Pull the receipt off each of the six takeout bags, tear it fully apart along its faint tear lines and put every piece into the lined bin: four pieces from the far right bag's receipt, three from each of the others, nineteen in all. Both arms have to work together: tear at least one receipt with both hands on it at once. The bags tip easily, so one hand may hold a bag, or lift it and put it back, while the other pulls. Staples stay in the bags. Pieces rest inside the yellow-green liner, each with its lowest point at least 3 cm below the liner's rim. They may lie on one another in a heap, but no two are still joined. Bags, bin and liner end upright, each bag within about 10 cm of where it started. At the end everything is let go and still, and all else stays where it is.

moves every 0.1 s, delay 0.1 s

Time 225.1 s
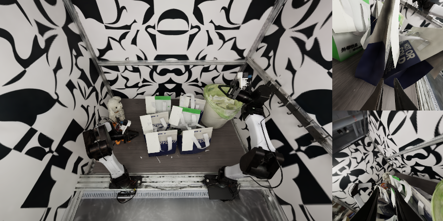C550 R574601380414495550538559571034 L456684350594524523532456416023

R462483491503479503500 L503490500495498494500
R481487491502489502500 L503491500495498494500
R491489492502494501500 L502493500496499496500
R496492496 L501496500497499497500
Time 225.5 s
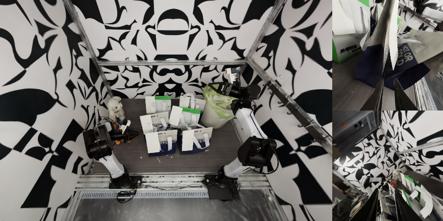C550 R563598379405491530519559579034 L457682350595521524531453417023

R497494499
R498496501
R498498503
R499499503
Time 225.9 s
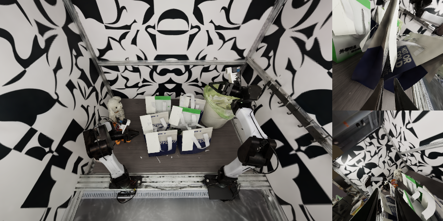C550 R562596378405491528518558580034 L457681350595520524531451418023

R499500502
hold
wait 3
L504502501500502500500
L508502503500503499500
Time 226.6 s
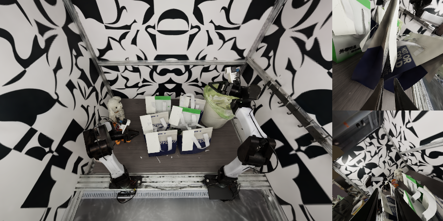C550 R562597379404491528517559579034 L457681350595520524530451418023

L512501503500503499500
L513499503
L515499503501502498500
L518498502501503497500
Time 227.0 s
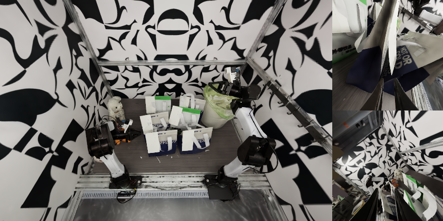C550 R562597379404491528517559579034 L461682350596519519526450418023

L520497500501504496500
L520498500501505496500
L515498499500504496500
L511498498500503496500
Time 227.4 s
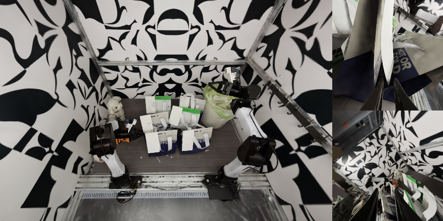C550 R562597379404491528518559579034 L468682350598516513519449416023

L506496499
L503495500
L501496500
L500496501
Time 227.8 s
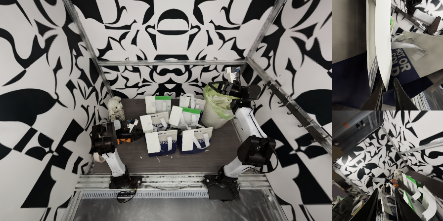C550 R562597379405491528518559579034 L470682349598514511516449416023

L500497501
L500497501
L500498501
hold
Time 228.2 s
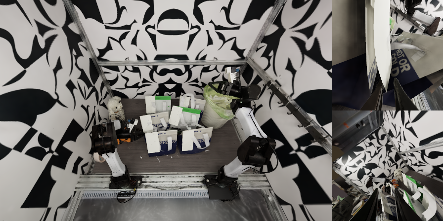C550 R562597379405491528518559579034 L470681349599513511516449415023

hold
hold
hold
L500500499500500500478
L500500500500500500478
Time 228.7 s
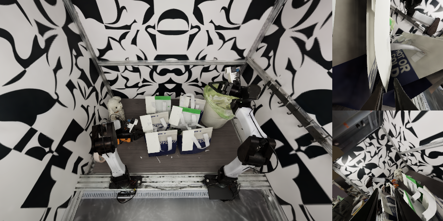C550 R562597379405491528518559579034 L470681350599513511516449416016

L500500500500500500492
hold
hold
hold
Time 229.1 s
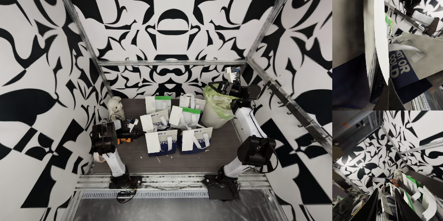C550 R562597379405491528518559579034 L470681350599512511516450415000

L499502499
L499504499
L499510498
L499516497
L499521495502500501500
L499525493503500502500
L500520493508500503500
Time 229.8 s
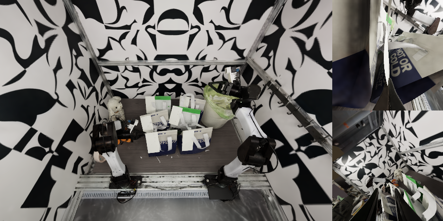C550 R562597379405491528518559579034 L470684349599512512516448416000

L500514494513501503500
L500509496514501503500
L500505496513501503500
L500504496510501503500
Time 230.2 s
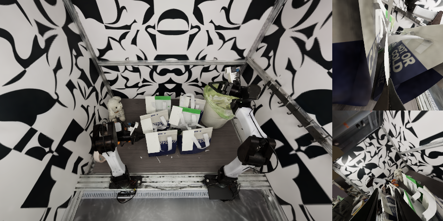C550 R562597379405491528518559579034 L470687348598512513517455412000

L501503497508501502500
L500501498507501502500
L501501498506501502500
L501500497505501502500
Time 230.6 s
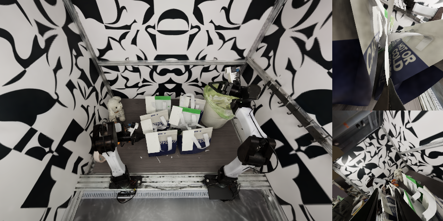C550 R562597379405491528518559579034 L470688348598513513517458411000

L501500497504501501500
L500499498
hold
hold
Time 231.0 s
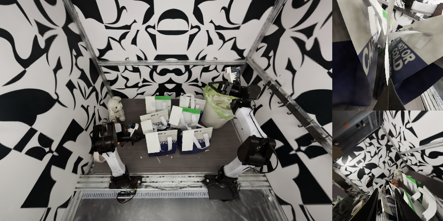C550 R562597379405491528518559579034 L470688347598513513517463409000

hold
hold
hold
hold
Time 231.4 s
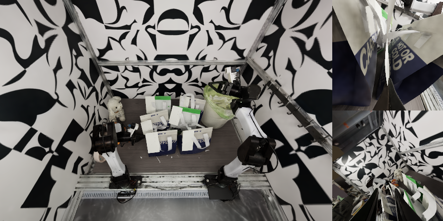C550 R562597379405491528518559579034 L470688347598513513517463409000

hold
hold
hold
hold
